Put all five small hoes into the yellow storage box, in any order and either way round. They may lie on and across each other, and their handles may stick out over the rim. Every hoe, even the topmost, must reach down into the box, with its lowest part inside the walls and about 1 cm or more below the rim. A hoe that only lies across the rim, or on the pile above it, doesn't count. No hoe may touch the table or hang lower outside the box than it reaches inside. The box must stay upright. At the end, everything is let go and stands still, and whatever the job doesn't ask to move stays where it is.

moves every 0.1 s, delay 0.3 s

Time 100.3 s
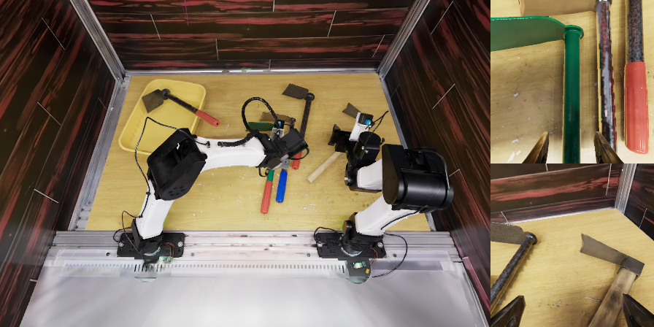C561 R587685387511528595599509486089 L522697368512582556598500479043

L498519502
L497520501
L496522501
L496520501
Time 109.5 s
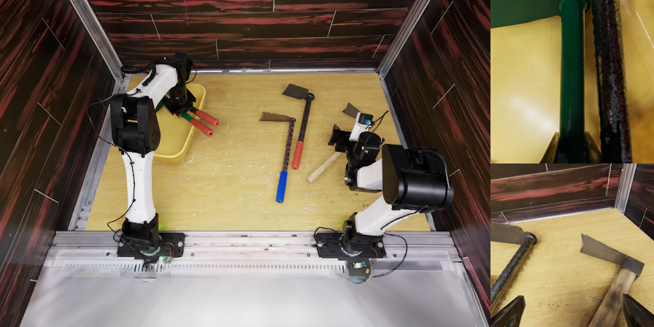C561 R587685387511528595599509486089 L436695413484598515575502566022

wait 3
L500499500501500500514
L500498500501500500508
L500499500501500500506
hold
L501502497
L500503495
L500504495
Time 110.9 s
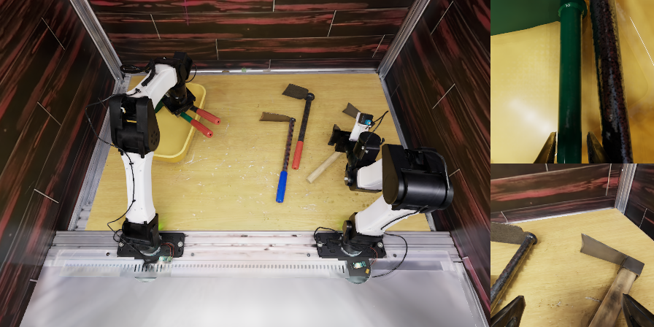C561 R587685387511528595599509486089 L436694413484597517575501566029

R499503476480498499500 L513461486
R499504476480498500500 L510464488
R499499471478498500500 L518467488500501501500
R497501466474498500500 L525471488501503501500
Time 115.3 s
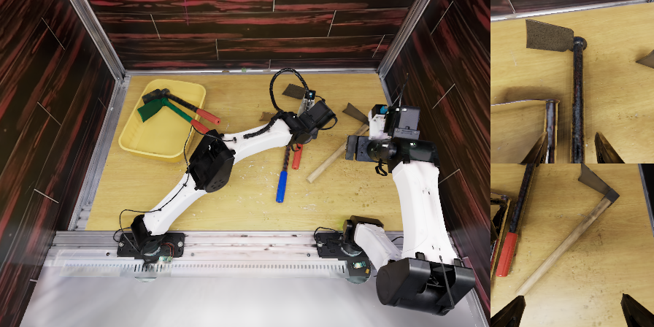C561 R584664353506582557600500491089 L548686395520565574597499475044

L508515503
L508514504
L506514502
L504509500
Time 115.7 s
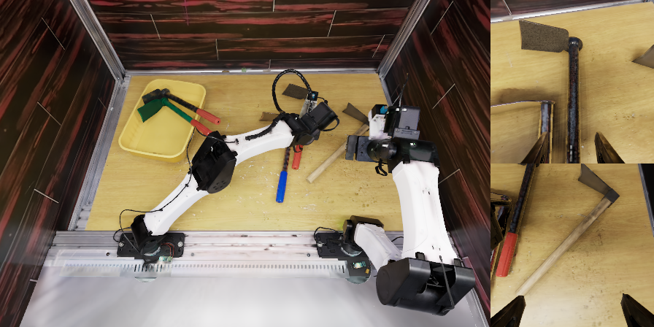C561 R584664353506582557600500491089 L551686395521564574596500473044

L502502500
L501496501
L501495501
L500496501
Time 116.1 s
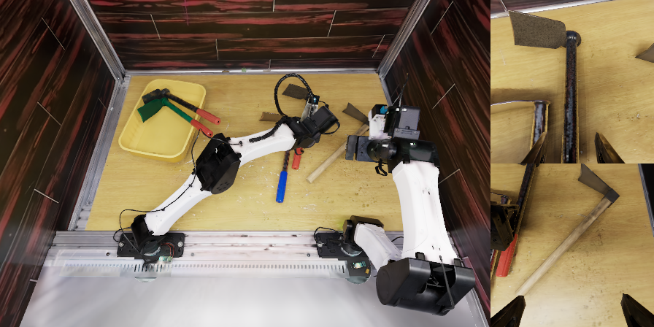C561 R584664353506582557600500491089 L552691396520564574596502473044

L499497501
L499498500
hold
hold
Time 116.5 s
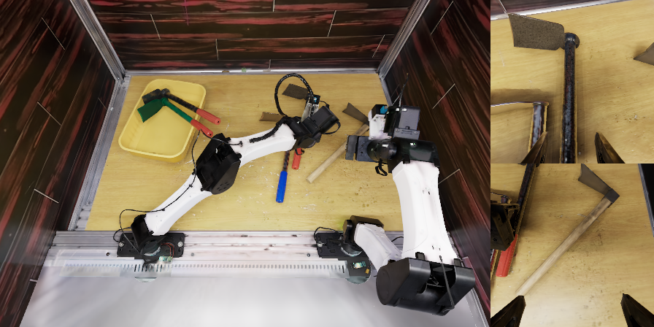C561 R584664353506582557600500491089 L553690396521563575596501473044

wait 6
L500511504
L500520507
L501523507500501500500
L501531505
L499537504498501502500
L498538504498501502500
L498537503498501503500
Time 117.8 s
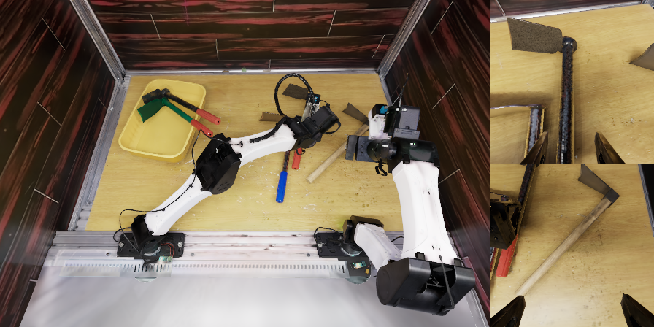C561 R584664353506582557600500491089 L554690396522561576596499473045

L498533502498501503500
L499530502498501502500
L498530501498501502500
L498531501498501502500
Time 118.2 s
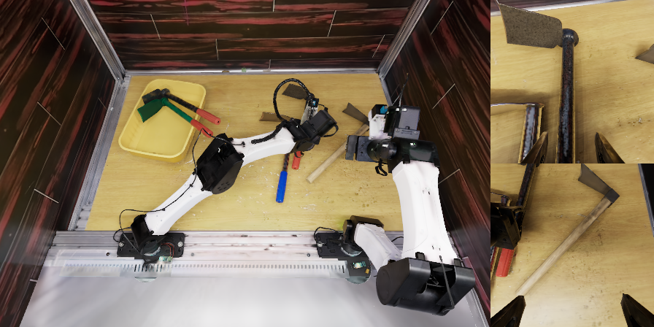C561 R584664353506582557600500491089 L553694397522561576596499473045

L497532501497501503500
L498530501497501503500
L497528501497501503500
L497525501498501502500
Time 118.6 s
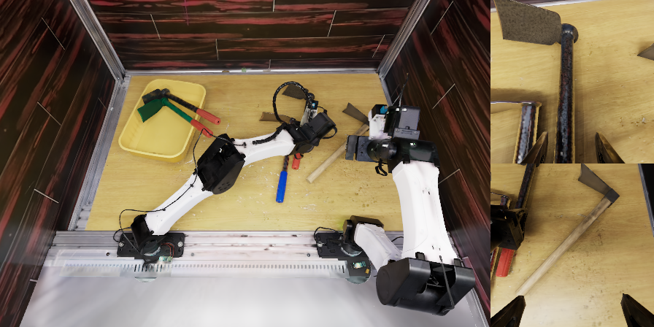C561 R584664353506582557600500491089 L554697397523561576596499472045

L498522501498501502500
L497521501498501502500
L498518501498501502500
L497519501497501502500
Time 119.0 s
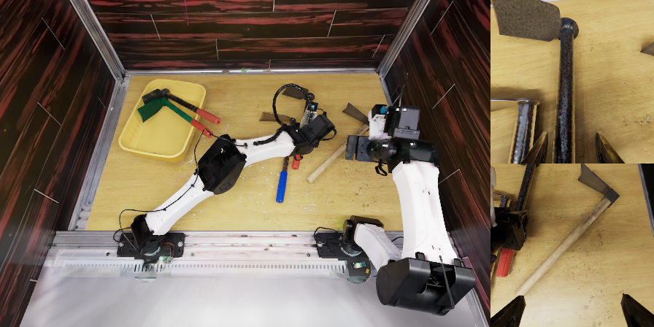C561 R584664353506582557600500491089 L554700397522561576596499472045

L497518500497501502500
L498516499497501502500
L499510498
L501504498
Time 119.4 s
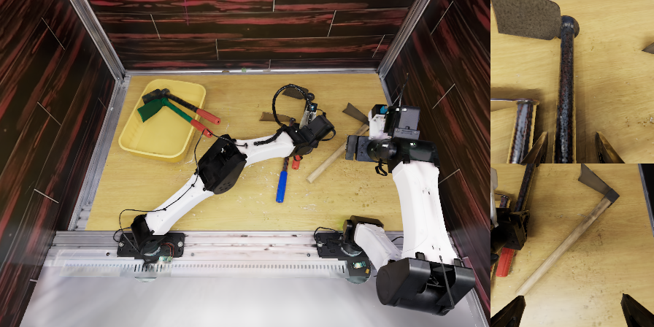C561 R584664353506582557600500491089 L553701398522561576596499472045

L500502499
L500502499
L499502499
hold
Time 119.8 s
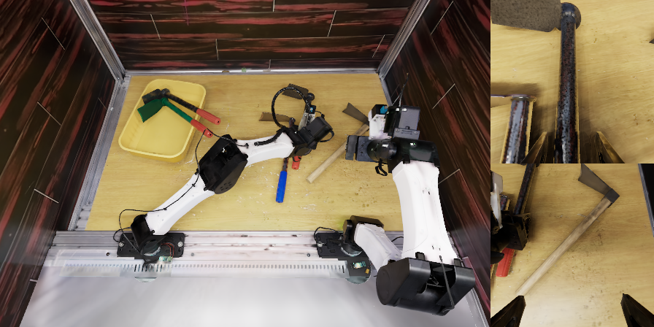C561 R584664353506582557600500491089 L553704398522563575596500472045

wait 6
L497503500500500501485
L495505500500500501485
L496503501500500501461
L496501501500500501469
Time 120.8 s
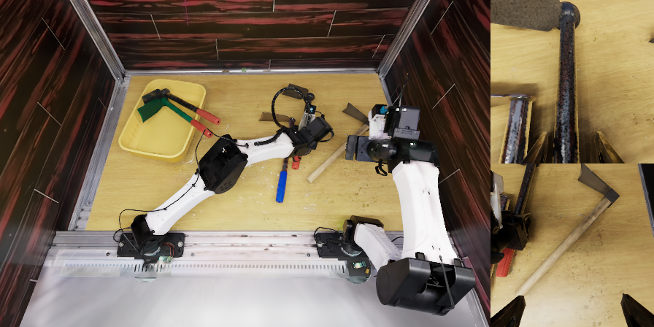C561 R584664353506582557600500491089 L553704398522563575596500471045

L498503499499501501479
L498503499499501501479
L498503499499501501479
L496487497
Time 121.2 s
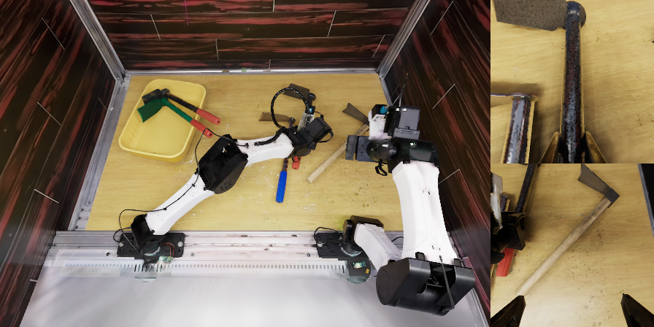C561 R584664353506582557600500491089 L553705398522562575596500472022

L494471496
L483452493498498501490
L473433492498495500490
L477434494499495499490
L471427498501491495490
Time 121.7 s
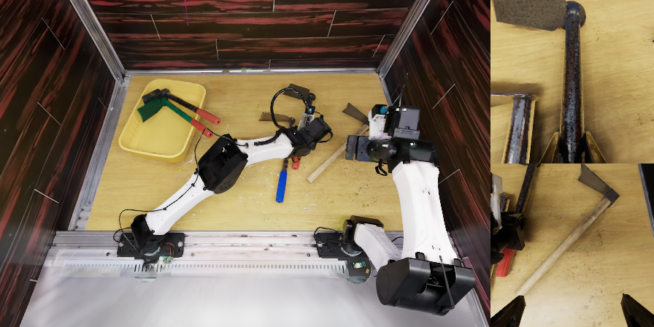C561 R584664353506582557600500491089 L552705397521563575596501472022

L467421503504486492490
L473424506506487491490
L483428510508489490490
L480422512510487488490
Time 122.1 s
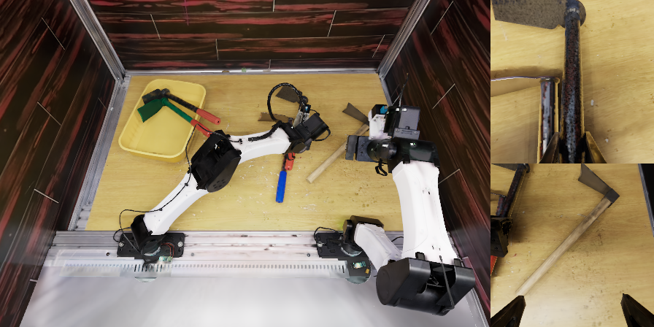C561 R584664353506582557600500491089 L545701393515570570596506473022

L486427511511489489490
L489428510511491489490
L481421512512488489490
L485424512513489489490
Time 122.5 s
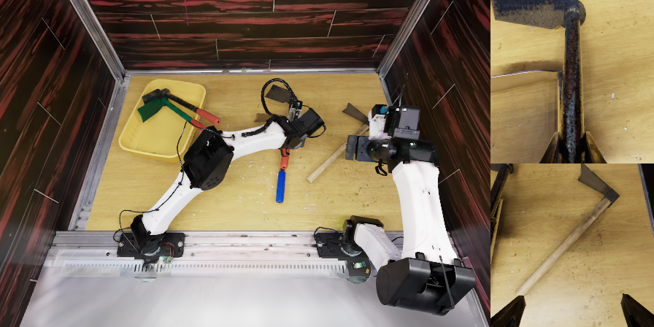C561 R584664353506582557600500491089 L536697392508574567598507480022

L489426512513490489490
L496428514515492488490
L485421513514489489490
L486423512514489489490
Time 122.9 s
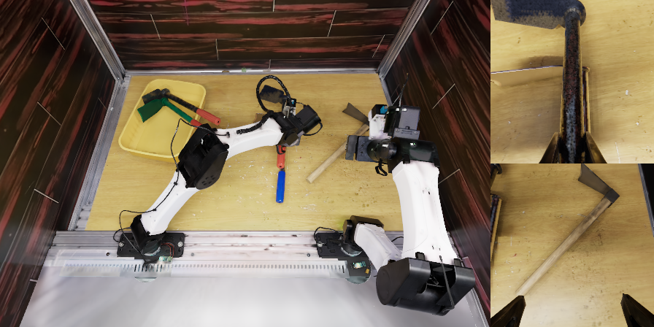C561 R584664353506582557600500491089 L531695391504576565599508485022

L488424513515490489490
L493427515516492489490
L482422513515488490490
L483426512514489491490
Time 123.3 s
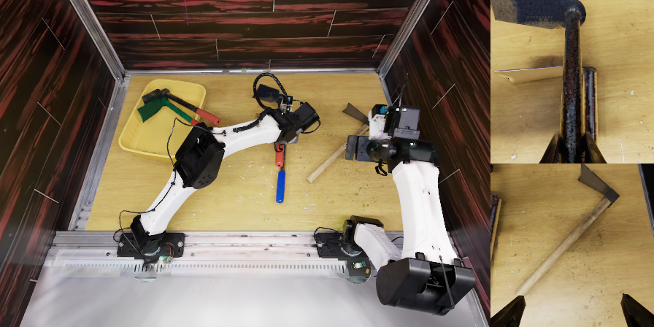C561 R584664353506582557600500491089 L528691391502577564599507489022

L485428513515490491490
L491429515516492490490
L482423513516489490490
L483426512516489491490
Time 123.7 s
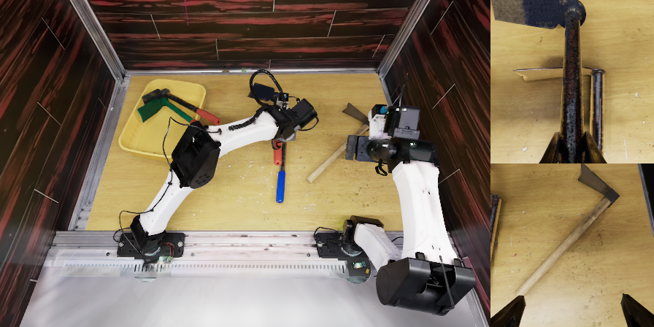C561 R584664353506582557600500491089 L525688390499578563600506493022

L485429512516490491490
L477424512516488492490
L480428512515489492490
L483432512515490493490
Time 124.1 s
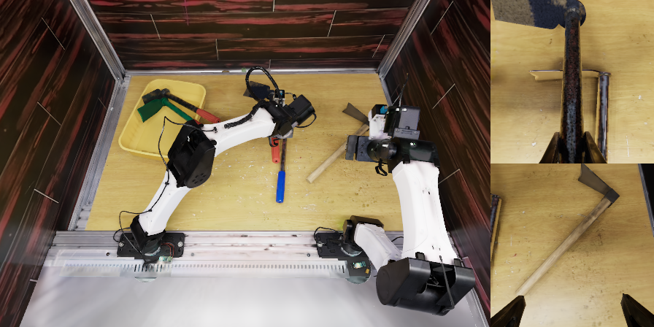C561 R584664353506582557600500491089 L522685390498578562600505497022

L476427512515488493490
L481429512516489492490
L485428512517490492490
L490429514518492491490
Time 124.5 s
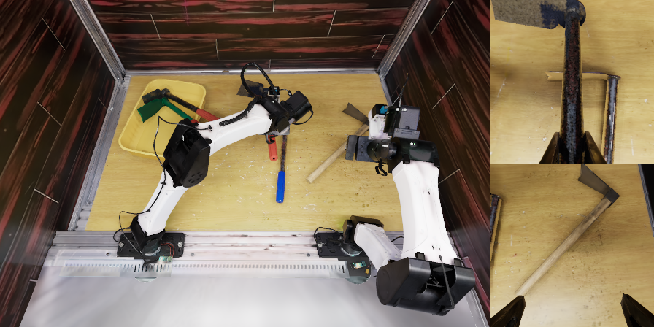C561 R584664353506582557600500491089 L518682390495579561600506501022

L481424513518490491490
L482426513517490492490
L484428513517491492490
L475426512517488493490
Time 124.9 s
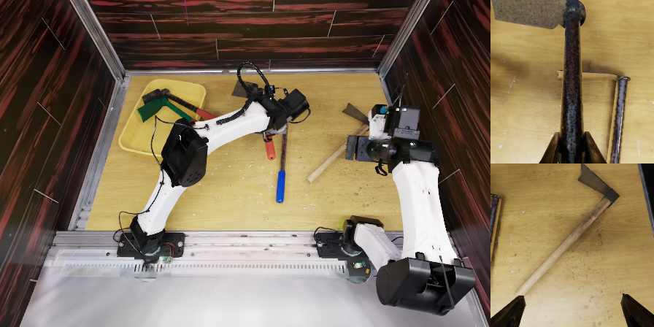C561 R584664353506582557600500491089 L515681390492580560600506505022

L480429511517490493490
L484430511517491493490
L476425512517489492490
L479428512517490493490
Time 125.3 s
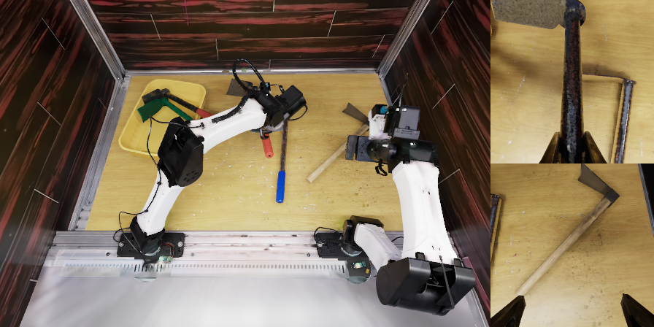C561 R584664353506582557600500491089 L511678390489580559599506510022

L482429512518491493490
L475426511518489493490
L479429511518490493490
L482431511518491493490
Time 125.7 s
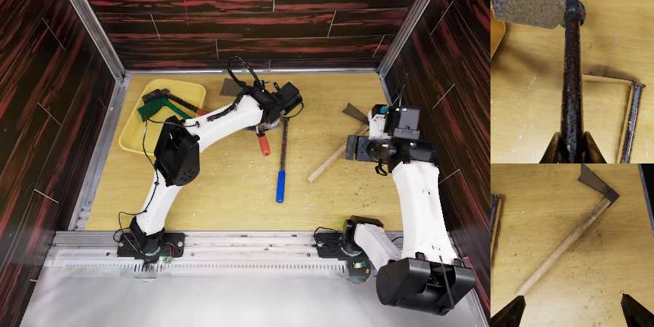C561 R584664353506582557600500491089 L507676390486581557599507514022

L473430511517488493490
L477433510517490494490
L466430509516487494490
L472431509517489494490
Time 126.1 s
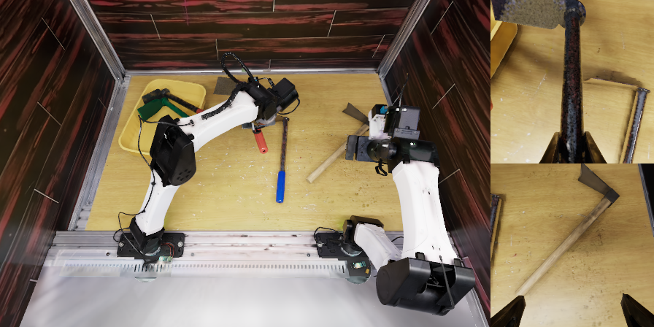C561 R584664353506582557600500491089 L503673390484581557598506519022

L465429508516487494490
L472434508517490495490
L465435506516488496490
L458436506515486496490
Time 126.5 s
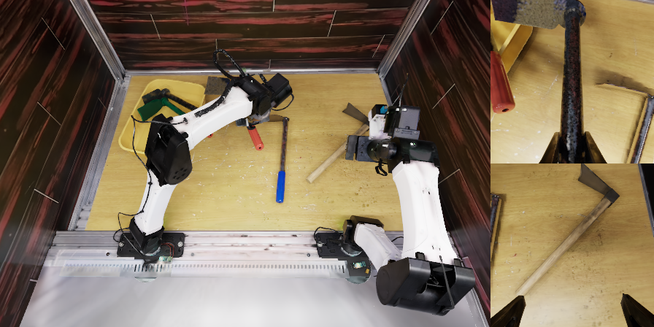C561 R584664353506582557600500491089 L497670390481581555596506526022

L463440505515487496490
L457443504514486497490
L454446502513486497490
L448450500512485498490
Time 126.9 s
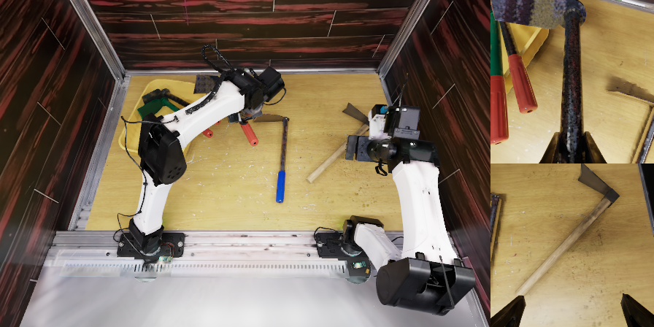C561 R584664353506582557600500491089 L490666390477582553594505533022

L443453500511483499490
L442456499511483499490
L444459498511484499490
L446464497510485499490
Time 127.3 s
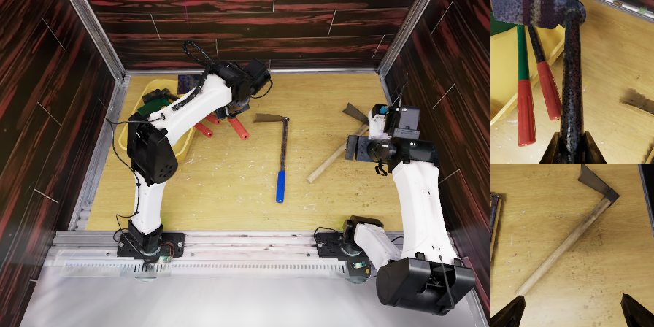C561 R584664353506582557600500491089 L478662391472582549590504544022

L447466497510485499490
L451474497510487499490
L454481497510488499490
L464490499512492499490
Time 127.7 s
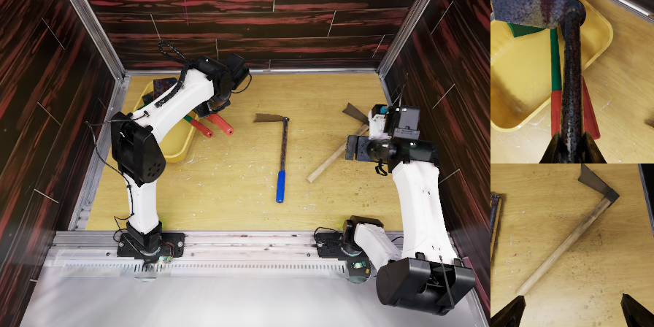C561 R584664353506582557600500491089 L463661391464583543582506557022

L474495503513494498490
L484500507514497497490
L489502512514498496490
L491504515513499495490
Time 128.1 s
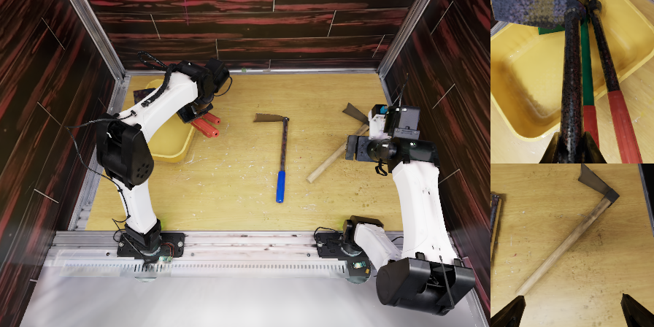C561 R584664353506582557600500491089 L449668388458584535575510565022

L492504517512499495490
L493502519511500494490
L495500520511500494490
L497497520510500495490
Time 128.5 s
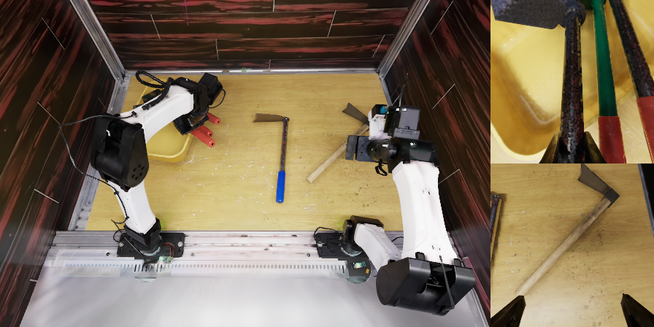C561 R584664353506582557600500491089 L445680386460586531574510567022

L497495520510500497490
L497493520509500499490
L496496517507500499490
L497497514506500500490
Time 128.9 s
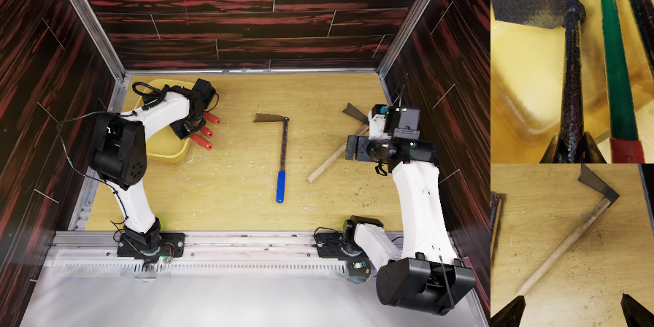C561 R584664353506582557600500491089 L443688388465589531573505568022

L496497513505501500490
L496498512504501500490
L495498512503501500490
L495499511
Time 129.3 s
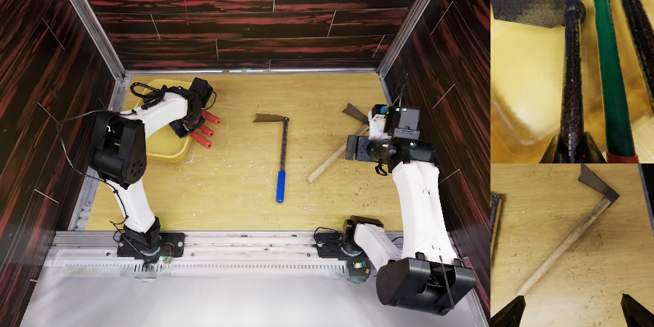C561 R584664353506582557600500491089 L442689391467588534573501568022

L496499509
L498498507
L499497506
L500496504
